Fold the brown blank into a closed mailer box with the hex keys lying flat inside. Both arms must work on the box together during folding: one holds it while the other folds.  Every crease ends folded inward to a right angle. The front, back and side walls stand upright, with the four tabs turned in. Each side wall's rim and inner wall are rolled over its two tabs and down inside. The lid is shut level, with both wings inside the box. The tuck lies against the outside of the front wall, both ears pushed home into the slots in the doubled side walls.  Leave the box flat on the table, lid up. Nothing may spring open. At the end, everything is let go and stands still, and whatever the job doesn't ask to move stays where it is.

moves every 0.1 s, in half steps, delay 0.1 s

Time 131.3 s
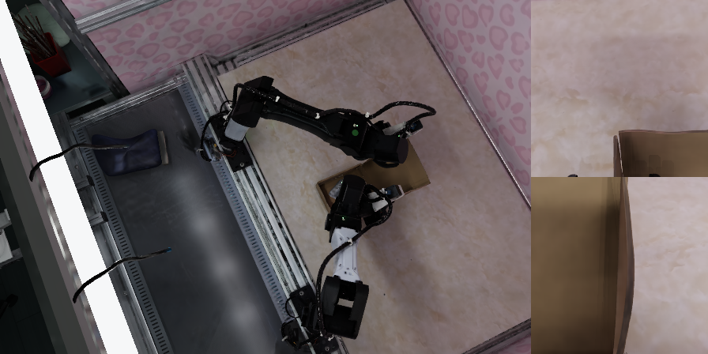C578 R594819301584547525532493406012 L591792339564569535542507409037

R497496501504500502524 L466446482495496496500
R497496501504500502517 L455436482494496495500
R482488496504500502511 L449432488494494495500
R467478491 L445430490494494495500
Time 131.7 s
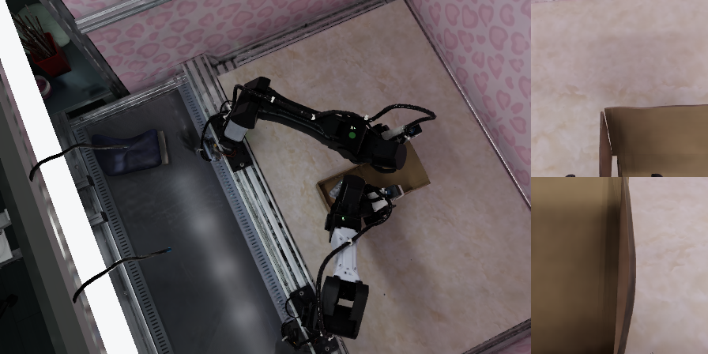C578 R593819301584548525533492406037 L587787334564569534540508409038

R455468484 L459442499493492492500
R459458479505504498500 L471462506494492493500
R470460475505508498500 L482478511494492495500
R479468473503508497500 L490484508494494495500
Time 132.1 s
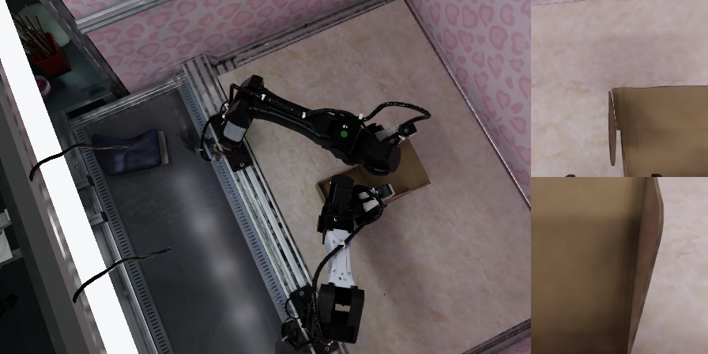C578 R585816301583549528536494407038 L583782333563569535541508409038

R484476473502508496500 L490482507493496492500
R487476475502508496500 L493480506493496492500
R488476477503508497500 L494482504494496493500
R491474481503506497500 L497490503495498496500
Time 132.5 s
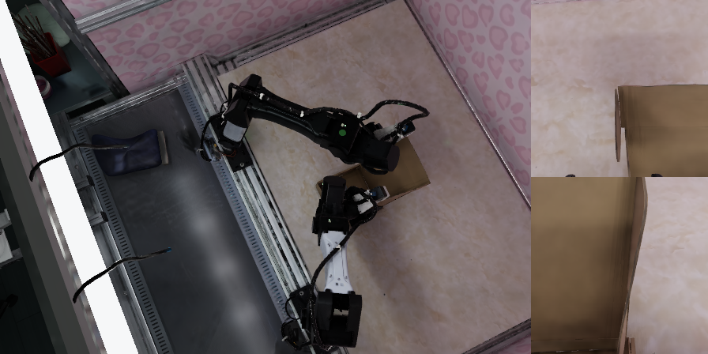C578 R582815299583549527535492407038 L582779334565568535543506410038

R491474481506506496500
R491474481506506496500
R495476482504506495500 L501504498
R500480485503506497500 L501504498
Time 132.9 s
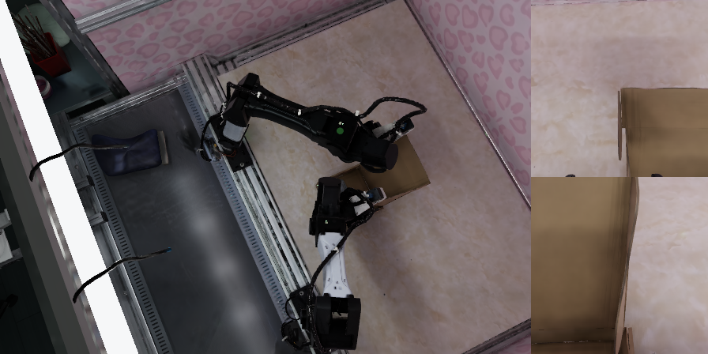C578 R579813298583549527535493407038 L582779334565568534543504410038

R505482489503506497500 L501504498
R505482489506506496500
R506482492506506496500
R506484492506504496500
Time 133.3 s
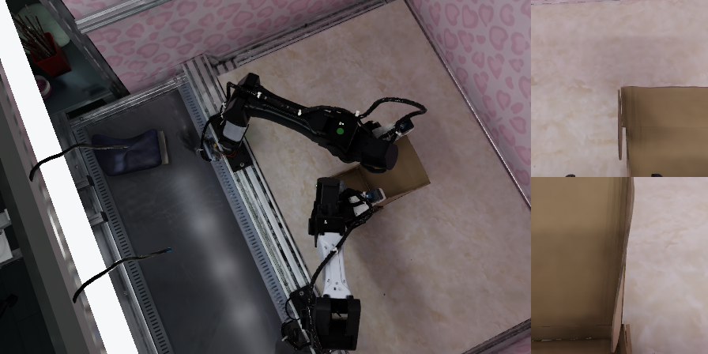C578 R579813297583549526534493406038 L582779334565568534543505410038

R503486493503504497500
R502490495
R502498496
hold
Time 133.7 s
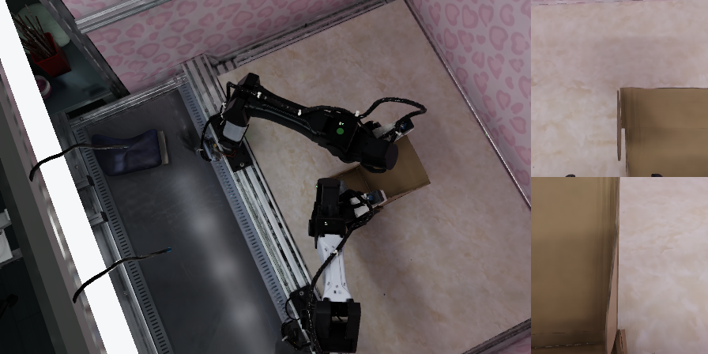C578 R580811296584547526532494405038 L582779334565568534543504410038

hold
hold
R486506498491472505500 L499514517481522494494
R472512494480444511500 L499528537461542489494
R458520492473420516500 L499530550445560481488
